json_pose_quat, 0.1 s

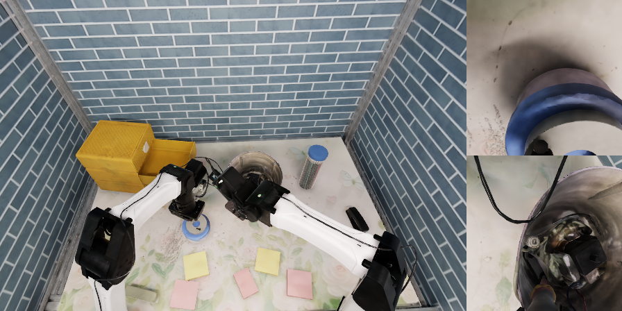R 336 -44 209, 65 2 -76, 59 -64 48, 22. L 334 134 72, -1 0 -100, -41 -91 0, 2. Camera -57 -2 861, 65 -2 -76, -5 -100 -1
{"right": {"position": [0.336, -0.044, 0.209], "rotation": [0.136, 0.850, 0.399, 0.316], "gripper": 0.022}, "left": {"position": [0.334, 0.134, 0.072], "rotation": [0.001, -0.978, 0.210, 0.005], "gripper": 0.002}}

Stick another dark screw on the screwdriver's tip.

{"right": {"position": [0.336, -0.043, 0.208], "rotation": [0.147, 0.852, 0.409, 0.292], "gripper": 0.000}, "left": {"position": [0.332, 0.134, 0.085], "rotation": [-0.004, -0.978, 0.210, 0.005], "gripper": 0.000}}
